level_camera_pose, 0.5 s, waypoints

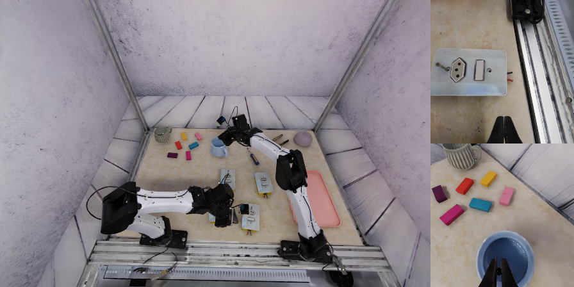R 26 746 694, -64 61 48, 62 4 78, 4. L 82 794 253, 64 75 -15, -14 -7 -99, 0. Camera 890, 0 76 65, 100 0 0
R506687424436561548562504578004 L520698313564575485486493401000

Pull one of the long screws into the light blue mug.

R506688427438559552565501576000 L526690315574566489486500401000
